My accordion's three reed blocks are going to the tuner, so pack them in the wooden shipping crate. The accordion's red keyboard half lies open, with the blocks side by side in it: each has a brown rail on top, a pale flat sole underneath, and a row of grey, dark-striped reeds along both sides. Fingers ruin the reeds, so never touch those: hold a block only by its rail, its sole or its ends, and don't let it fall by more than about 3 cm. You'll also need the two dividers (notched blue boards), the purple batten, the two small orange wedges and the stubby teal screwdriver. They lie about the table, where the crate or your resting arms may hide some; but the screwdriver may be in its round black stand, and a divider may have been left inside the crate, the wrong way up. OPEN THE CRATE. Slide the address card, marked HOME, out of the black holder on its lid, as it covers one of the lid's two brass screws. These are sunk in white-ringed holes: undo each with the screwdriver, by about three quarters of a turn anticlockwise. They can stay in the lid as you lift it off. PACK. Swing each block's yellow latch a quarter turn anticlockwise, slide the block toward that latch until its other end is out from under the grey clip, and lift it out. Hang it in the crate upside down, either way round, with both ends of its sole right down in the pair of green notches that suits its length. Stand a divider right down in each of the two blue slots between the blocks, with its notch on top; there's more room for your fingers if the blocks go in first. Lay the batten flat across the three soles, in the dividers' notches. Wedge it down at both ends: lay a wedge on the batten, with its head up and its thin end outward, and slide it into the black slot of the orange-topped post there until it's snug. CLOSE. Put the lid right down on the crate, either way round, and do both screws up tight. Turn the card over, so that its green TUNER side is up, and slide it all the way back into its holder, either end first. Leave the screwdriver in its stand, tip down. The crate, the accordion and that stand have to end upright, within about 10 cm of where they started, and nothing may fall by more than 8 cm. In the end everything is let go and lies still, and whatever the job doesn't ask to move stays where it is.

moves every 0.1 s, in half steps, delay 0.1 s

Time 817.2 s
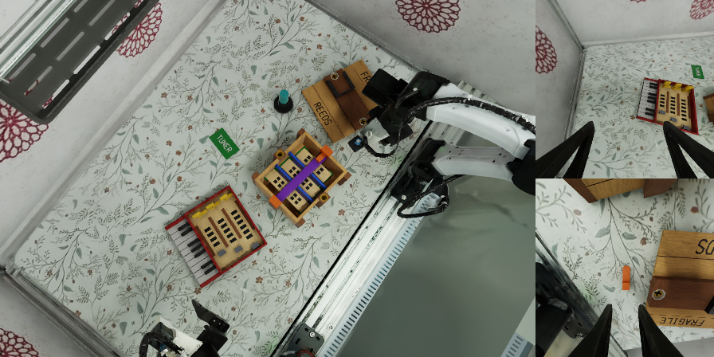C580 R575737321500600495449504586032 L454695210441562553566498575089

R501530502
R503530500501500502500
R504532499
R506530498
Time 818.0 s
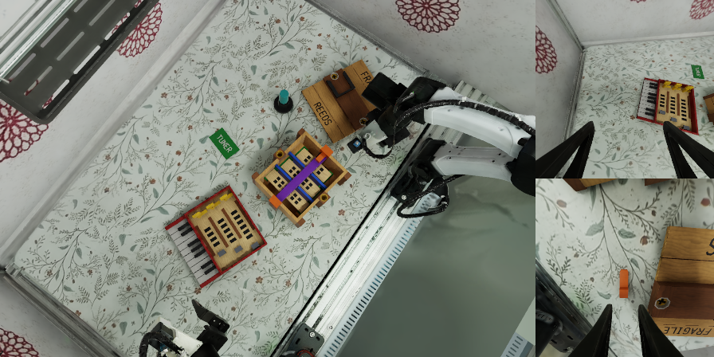C580 R575742322498600497448502586032 L454695210441562553566498575089

R505514496
R506514495
R506514495
R506512495
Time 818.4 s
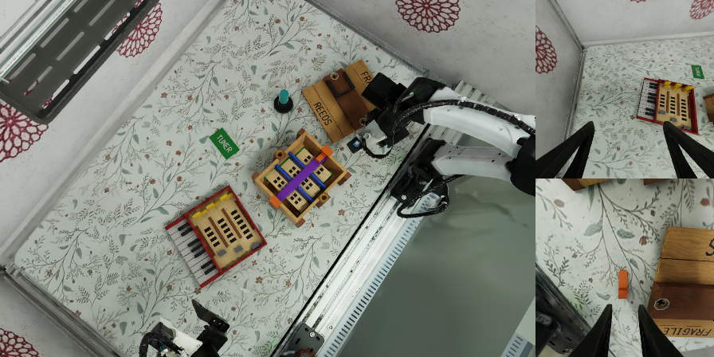C580 R575743322498600497448502586032 L454695210441562553566498575089

R503506497
hold
hold
hold
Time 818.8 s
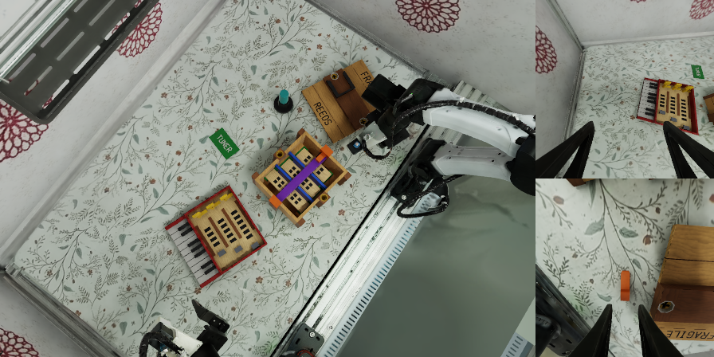C580 R575744322499600497448502586032 L454695210441562553566498575089

hold
R502512499
R502522499
R500520500
R496516501
R493514504
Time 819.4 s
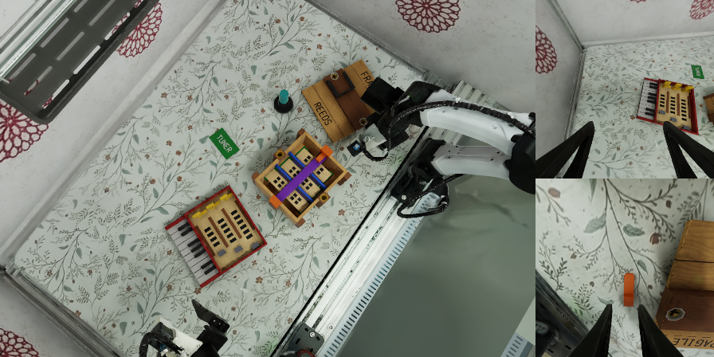C580 R576747321500600496448504586032 L454695210441562553566498575089

R494518502
R495516504
R495514504
R494514502
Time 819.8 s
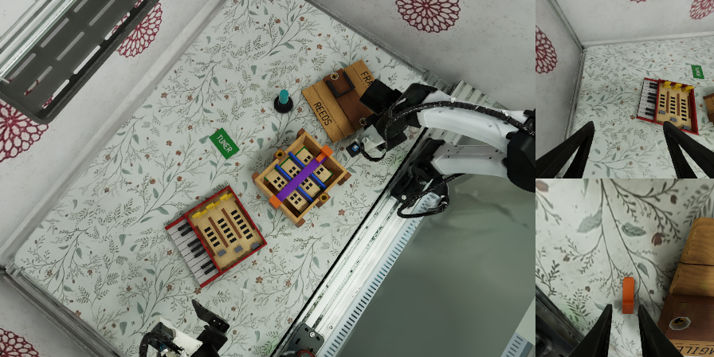C580 R576749321500600496448504586032 L454695210441562553566498575089

R496510501
R496506501
R495500504
hold
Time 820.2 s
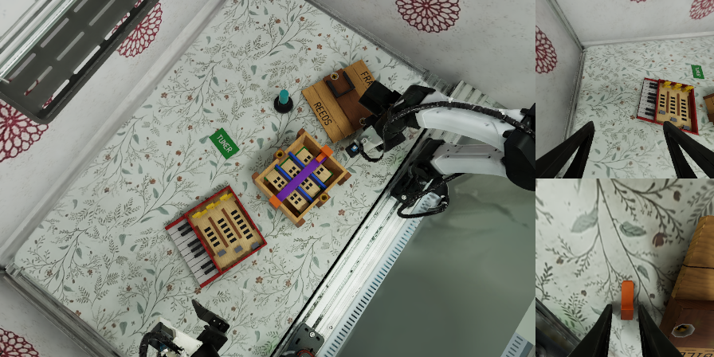C580 R576751322499600496448503586032 L454695210441562553566498575089

hold
hold
R499500498500502500474
R498500501500502500474
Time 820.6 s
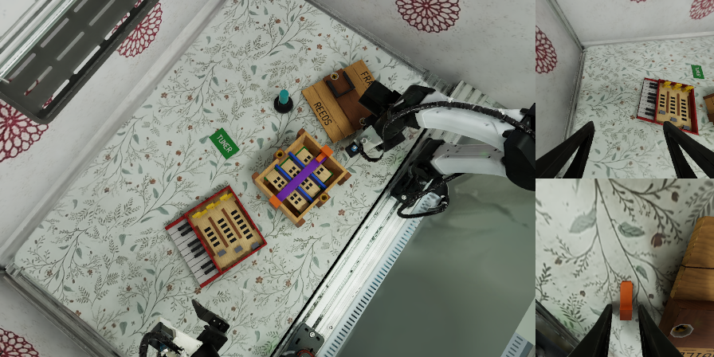C580 R576751322499600496448503586025 L454695210441562553566498575089

R500500500500502500488
R500500500500500500494
R500500500500500500494
R500500500500500500494
R500484500
R500468500
R499432498
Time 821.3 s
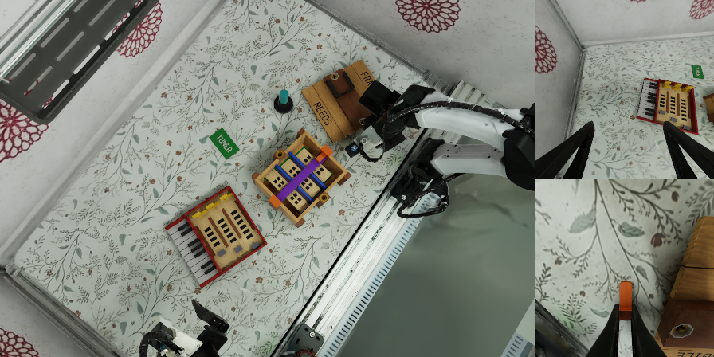C580 R576751322499600496448503586013 L454695210441562553566498575089

R494398500
R484378487
R481372472496498495490
R463392448492496491490
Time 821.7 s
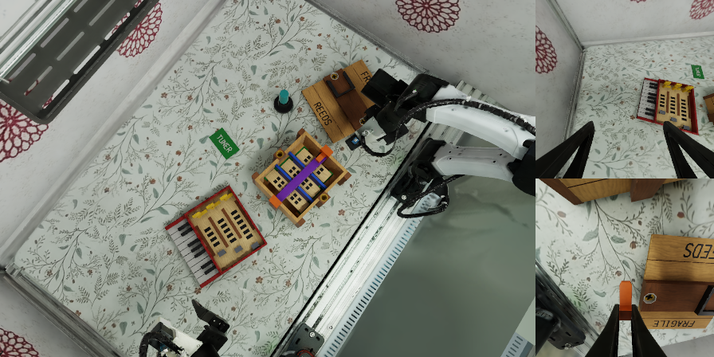C580 R571735323495600500447498585013 L454695210441562553566498575089

R447408438492496491490
R440444436492498488490
R440466446495502491490
R441478453498504494490
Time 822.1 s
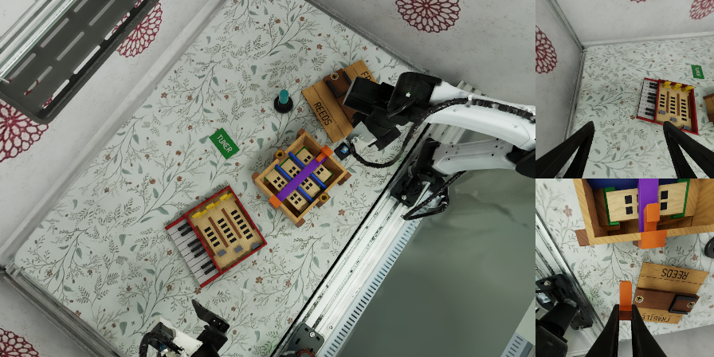C580 R560722314497600497440501580013 L454695210441562553566498575089

R434482457499504498490
R428484459501502502490
R424488460501500502490
R442488476
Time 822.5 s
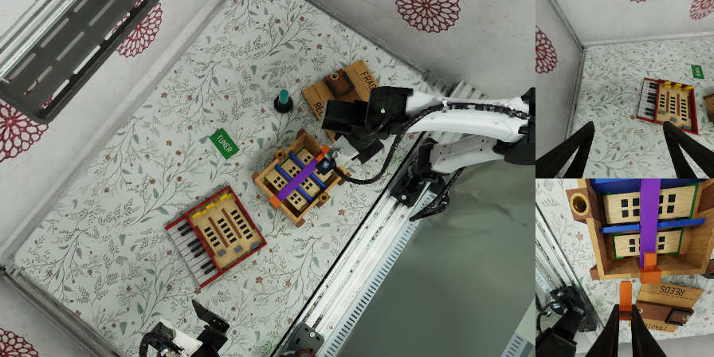C580 R550721306501600495438504579013 L454695210441562553566498575089

R438488477502502506490
R433488471502500506490
R416488461502496506490
R411490458501494507490
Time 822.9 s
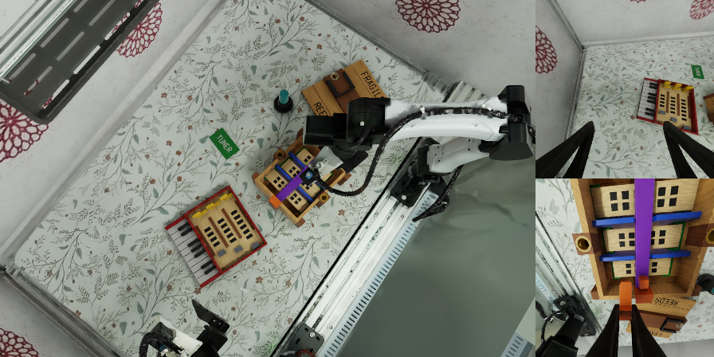C580 R540721301502600495437505577013 L454695210441562553566498575089

R411490461501496507490
R415488462501496507490
R437488472501498507490
R448494476501498504490
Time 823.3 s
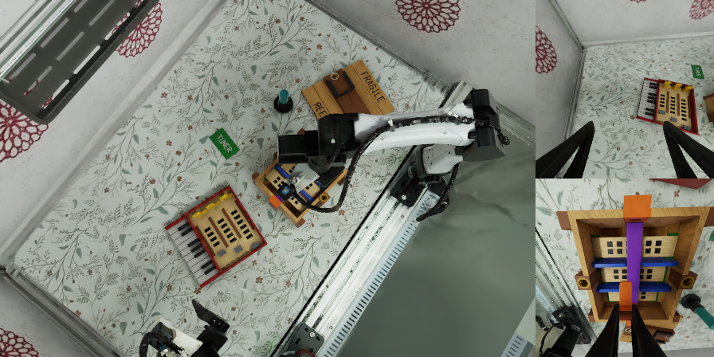C580 R527721294501600495434504575013 L454695210441562553566498575089

R456496480501498504490
R452496478
R459498480501496504490
R463494484
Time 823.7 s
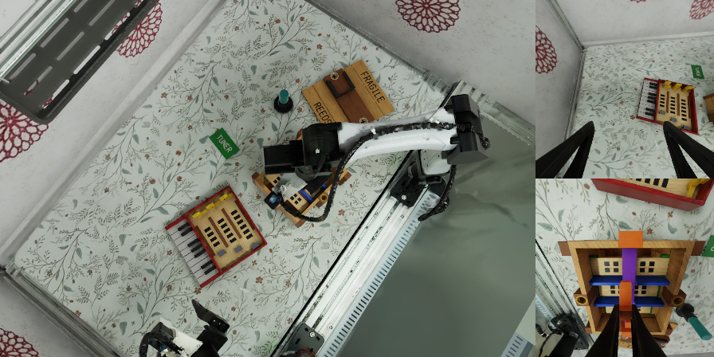C580 R521722290501600495433504574013 L454695210441562553566498575089

R471492491
R479498494
R487504498
R489508499
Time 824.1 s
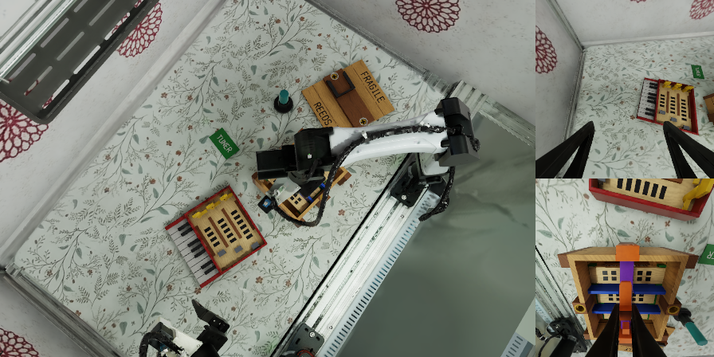C580 R517723288500600495432504573013 L454695210441562553566498575089

R489514499
R492520499
R494518500
R494512500
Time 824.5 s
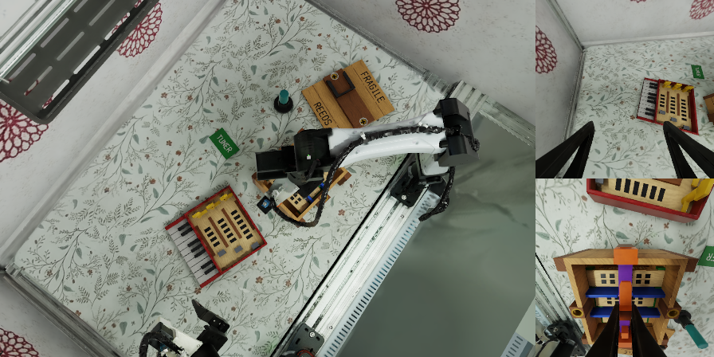C580 R517724288499600495432503573013 L454695210441562553566498575089

R494506500
R496504501
R497504500
hold
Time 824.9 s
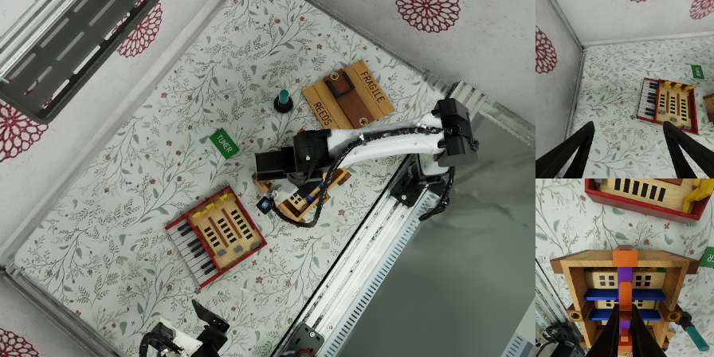C580 R516725288499600495432503573013 L454695210441562553566498575089

hold
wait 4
R500506500
R502514499500498497490
R500522497
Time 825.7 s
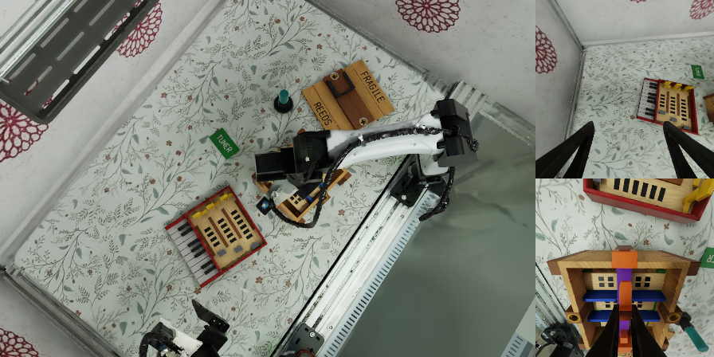C580 R516726288499600496432502573013 L454695210441562553566498575089

R497524497
R497518497
R495512497
R492508497
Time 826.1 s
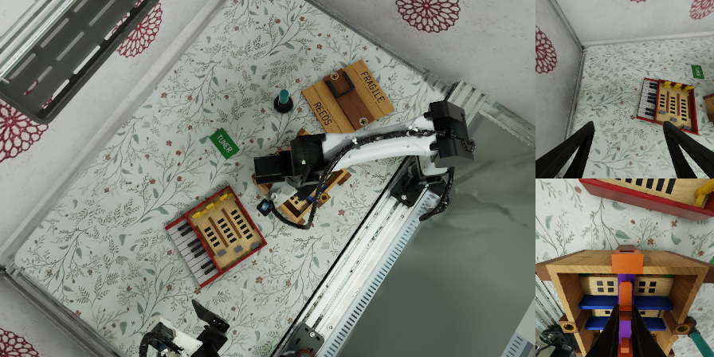C580 R517730288501600496432503573013 L454695210441562553566498575089

R495508497
R495508497
R495508497
R493504495
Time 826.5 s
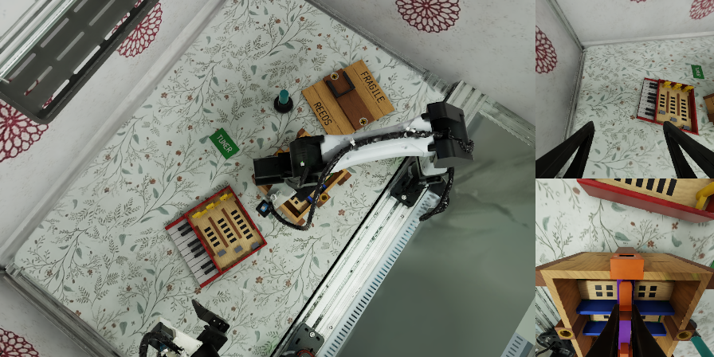C580 R516731287500600496431503573013 L454695210441562553566498575089

R492502494
R491500492
R489498491
R488498489
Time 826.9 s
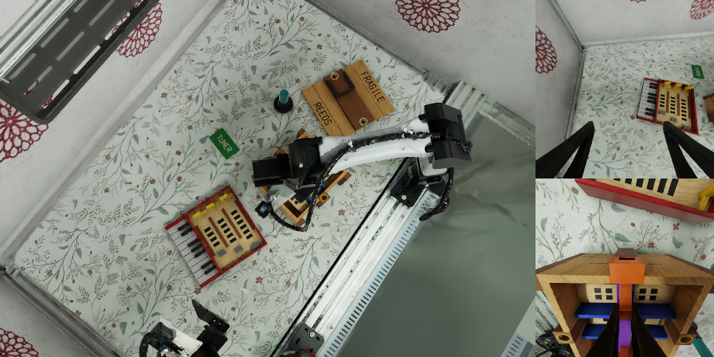C580 R515732287501600496431503573013 L454695210441562553566498575089

R484498487
R484498487
R485498489
R488498489
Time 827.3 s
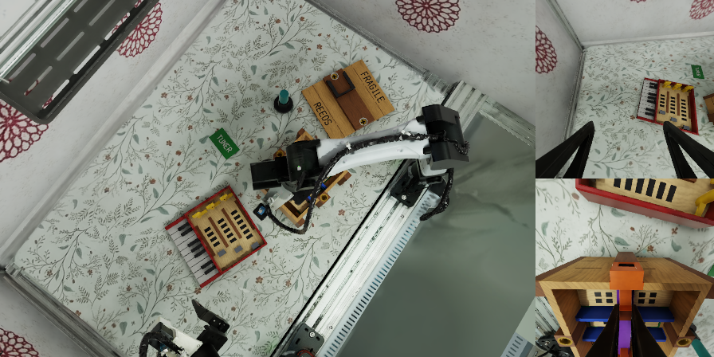C580 R514732286500600497431503573013 L454695210441562553566498575089

R488498489
R489498491
R491498492
R493498495
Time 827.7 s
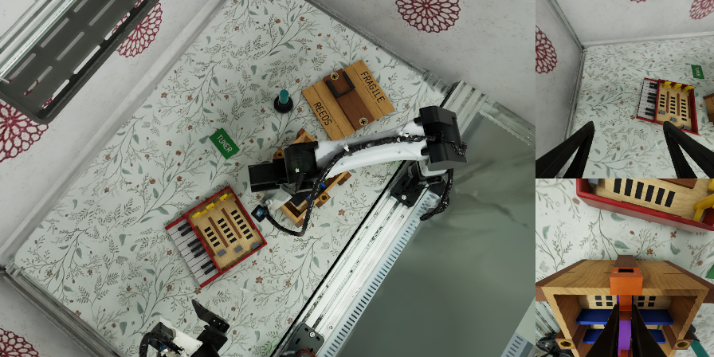C580 R513732285500600497431502573013 L454695210441562553566498575089

R493498495
R493498495
R493498495
R496498495
R497500497
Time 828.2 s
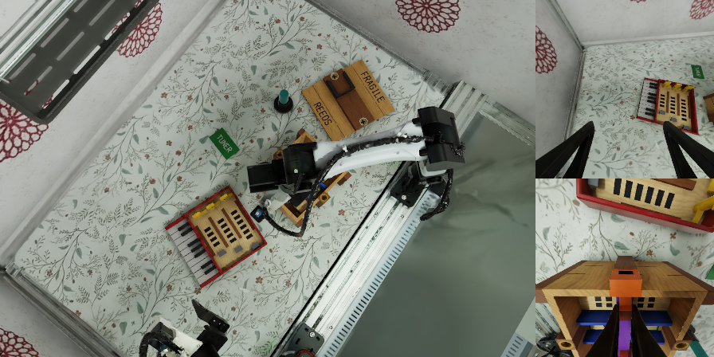C580 R513732284500600497431503573013 L454695210441562553566498575089

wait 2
R497500497
R497502497
R495502494
R493502492
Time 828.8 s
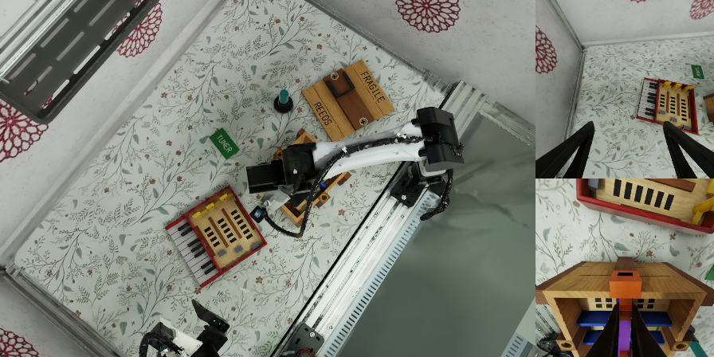C580 R512732284500600497431503573013 L454695210441562553566498575089

R492502491
R493502492
R493502492
R493502492
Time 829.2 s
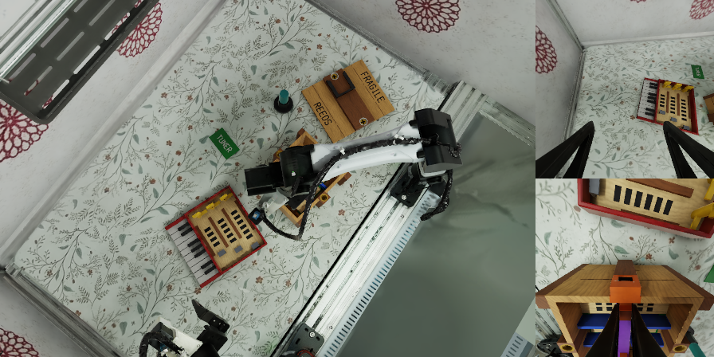C580 R511732283500600496431503573013 L454695210441562553566498575089

R493502492
R493502492
R492502491
R491502489
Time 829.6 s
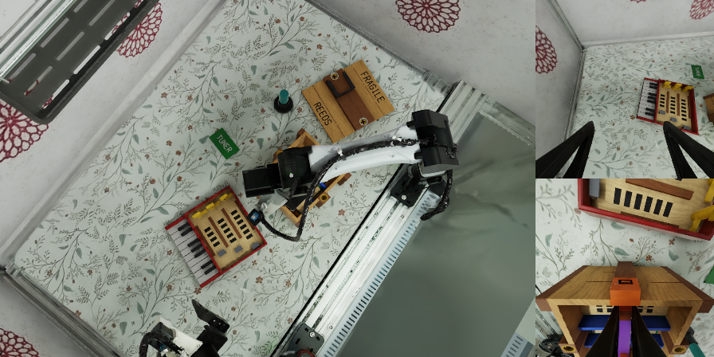C580 R511732283501600497432503573013 L454695210441562553566498575089

R494502490
R494502490
R492502491
R492502491
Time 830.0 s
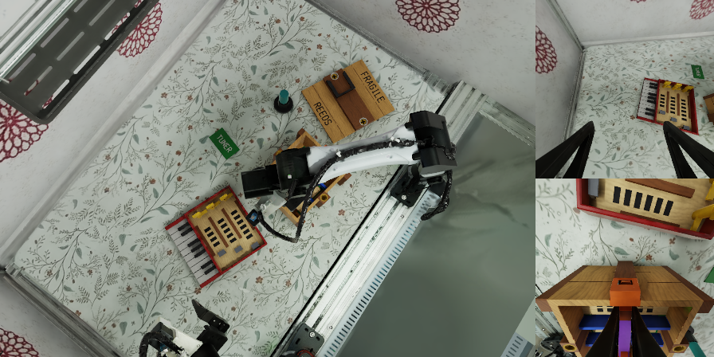C580 R511732282502600498432503573013 L454695210441562553566498575089

R494502490
R492502491
R492502491
R493502492
R493502492
R493502492
R493502492
R493502492
R493502492
R493502492
R495502494
R493502492
R493502492
R497502497498500501490
R500500500500500500490
R500500500500500500515
R500500500500500500515
R500500500500500500513
R506494510
R506494510
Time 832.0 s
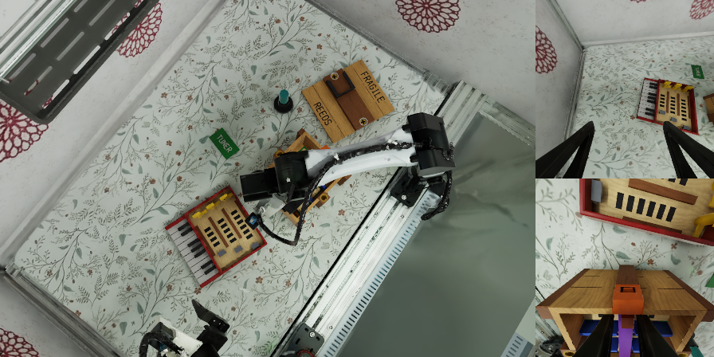C580 R510733281501600497431503573027 L454695210441562553566498575089

R505494512
R503480510
R505466509
R505448506
R505436506
R511450509
R519470510503500495500
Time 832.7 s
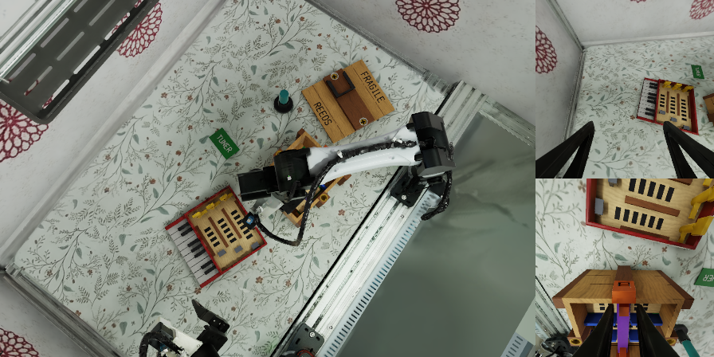C580 R507727280498600496431502573027 L454695210441562553566498575089

R526486512505500490500
R525488513503502492500
R520488511505502493500
R518488511503502495500
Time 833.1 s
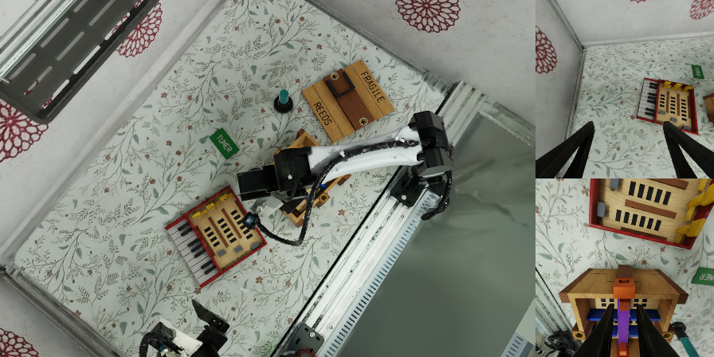C580 R508726280499600496431502573027 L454695210441562553566498575089

R515486511
R511488509
R505488509
R501490507
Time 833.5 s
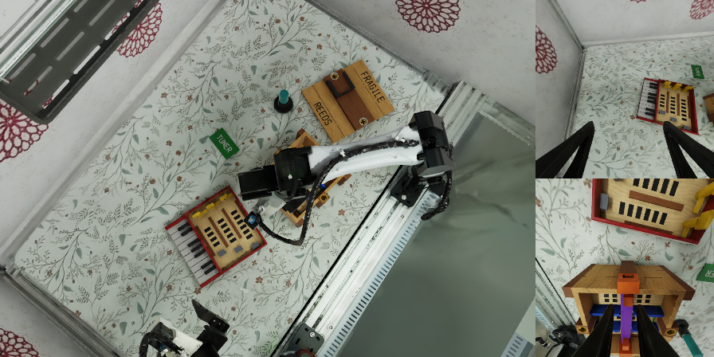C580 R510725281502600496431504573027 L454695210441562553566498575089

R498490507
R498494504
R497498503
hold
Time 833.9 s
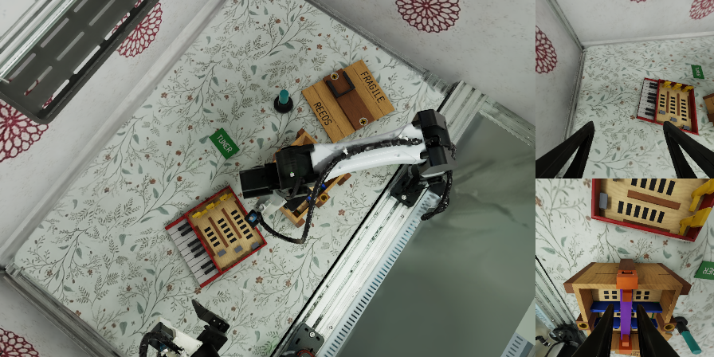C580 R510724281502600497432503573027 L454695210441562553566498575089

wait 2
R509502513501510502500
R518502527501520502500
R533502548500536503510
R541506560500546503510
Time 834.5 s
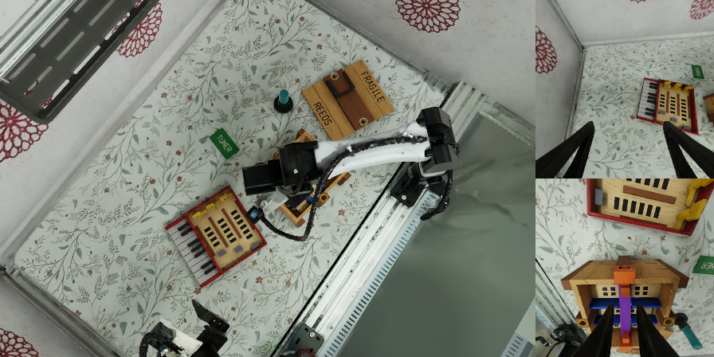C580 R512723284500600497435502576030 L454695210441562553566498575089

R543508566501552504510
R542510564501556504505
R541512563501556504508
R539512564500558506505
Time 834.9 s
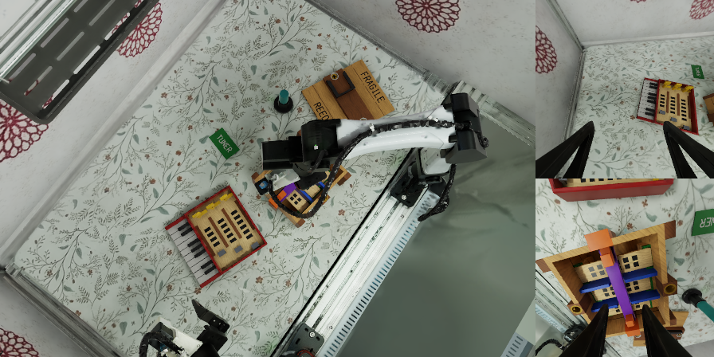C580 R521722295498600498457501590043 L454695210441562553566498575089

R540512566500558506507
R539512564500558506500
R539512564501558504506
R541514563500556503500
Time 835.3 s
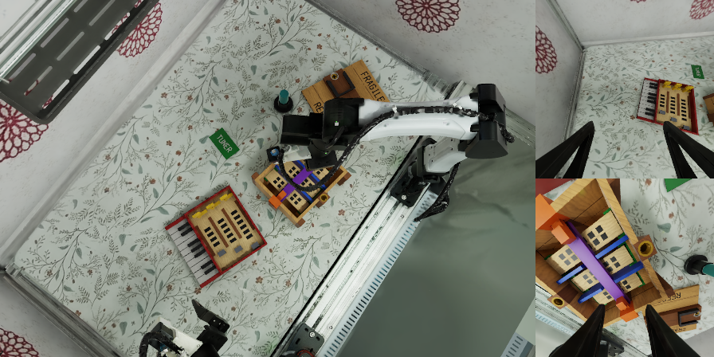C580 R530722305495600500485500599052 L454695210441562553566498575089

R542516564500556503505
R543516566500556503500
R543514566501556504500
R542514564501556504500
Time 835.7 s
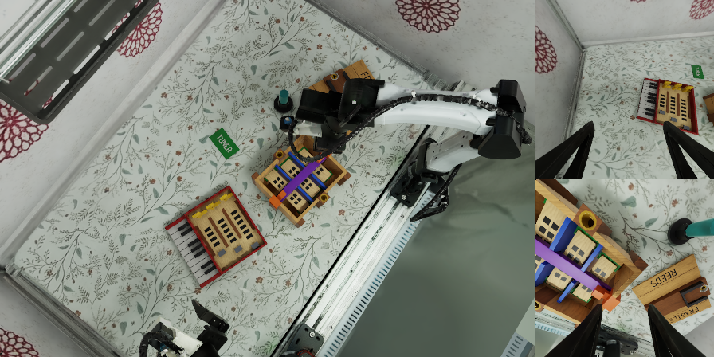C580 R538722316493600502514499599057 L454695210441562553566498575089

R542516564500556503505
R542516564500556503505
R543520566500556503506
R543522566500554503500
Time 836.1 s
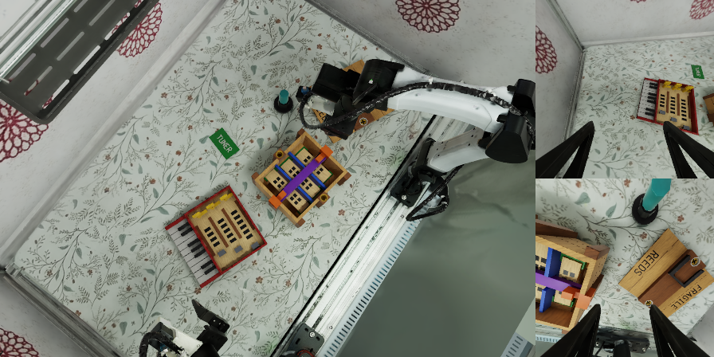C580 R546722326491600504543500590062 L454695210441562553566498575089

R543528566501554504505
R540532566501554504500
R540542566501554504507
R538548565501552504505
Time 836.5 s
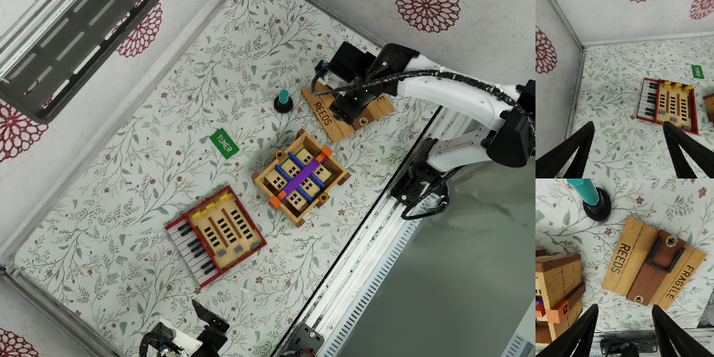C580 R554724335491599507567501574069 L454695210441562553566498575089

R522542547501538504500
R513546536501528504506
R508552530501522504506
R511558528498522501500
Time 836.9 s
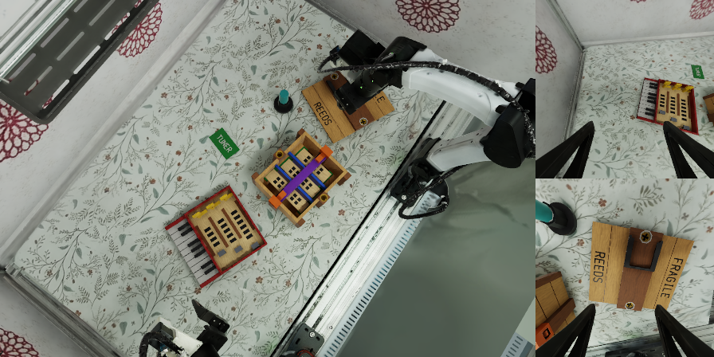C580 R559729342491599509580502559077 L454695210441562553566498575089

R509556526498520501500
R503548521500516500500
R500538516500510500500
R499536511500508500500
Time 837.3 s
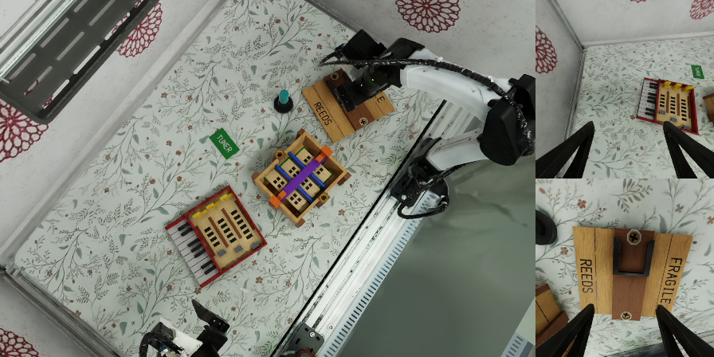C580 R561734345491599510585503552078 L454695210441562553566498575089

R502538509499506498500
R502542506499506498500
R502542506497506497500
R502542506499506498500
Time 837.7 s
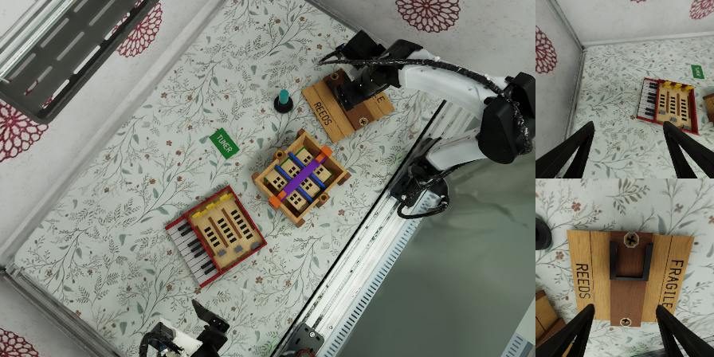C580 R561736346490599511586503550078 L454695210441562553566498575089

R502538506499506498500
R503534503
R501528502
R501526502
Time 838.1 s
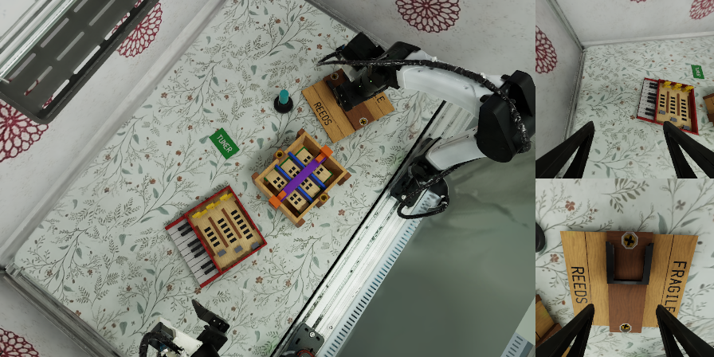C580 R561739347490599511587503549078 L454695210441562553566498575089

R503524500
R504524499
R504524499
R504522499
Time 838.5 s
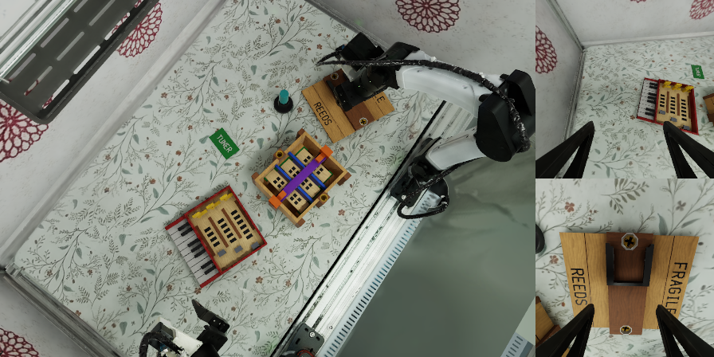C580 R561740347490599511587503548078 L454695210441562553566498575089

R500512500
R498504501
hold
hold
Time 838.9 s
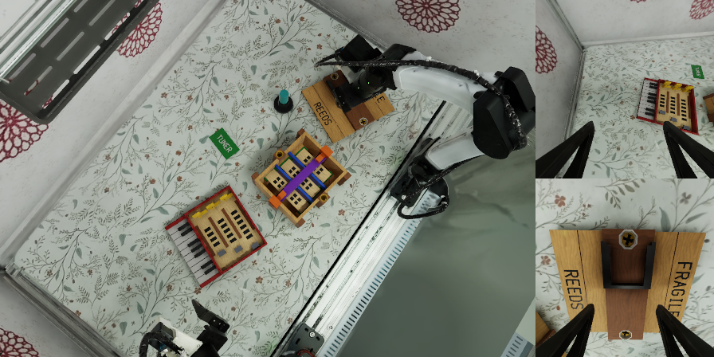C580 R561742347491599511588503547078 L454695210441562553566498575089

hold
hold
R502510499
R501518502
R501520502
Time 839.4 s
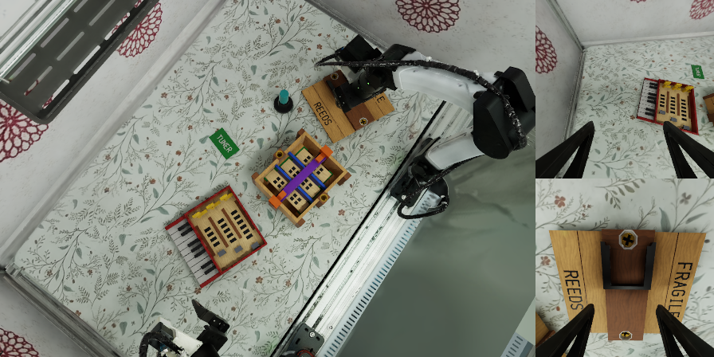C580 R561742347491599511588503547078 L454695210441562553566498575089

R500518506500500500495
R497514508501500502495
R497516508
R498514507
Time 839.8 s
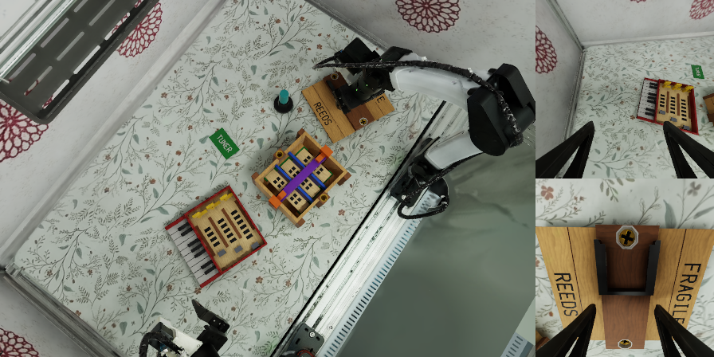C580 R562745347492599510588502547074 L454695210441562553566498575089

R498514504
R497512505
R498508504
R498504504
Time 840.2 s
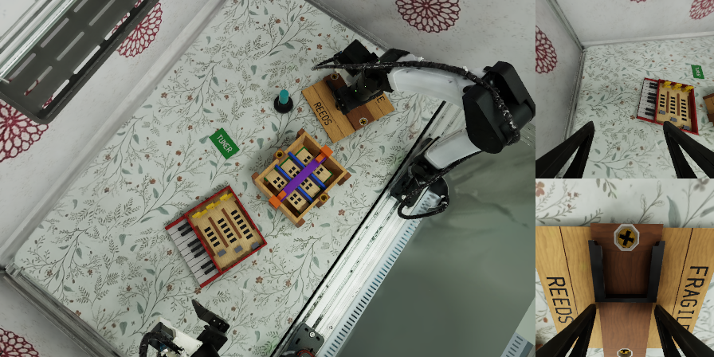C580 R562748347492599510588502547074 L454695210441562553566498575089

hold
hold
hold
hold
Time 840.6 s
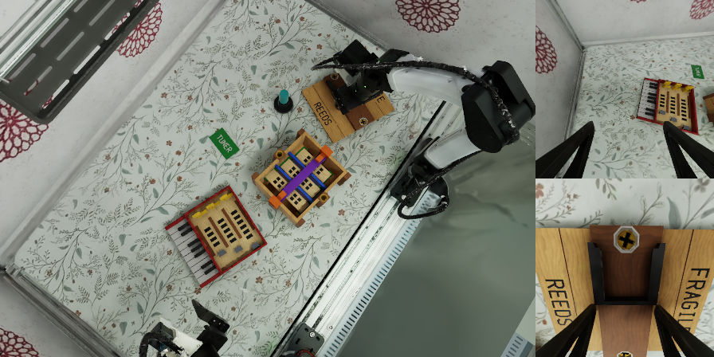C580 R561748348491599511588503547074 L454695210441562553566498575089

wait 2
R499502498500498500475
R499500498500498500475
R499500498500500500487
R500500500500500500488
